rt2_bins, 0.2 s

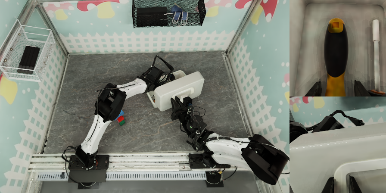R 262 -131 177, 93 37 -2, 37 -92 -13, 19. L 415 -109 17, 25 -57 -78, -90 -43 3, 42. Camera -165 4 948, 50 1 -86, -1 -100 -2

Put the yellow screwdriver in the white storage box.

0 128 128 128 128 128 128 255 123 142 148 127 128 128 139
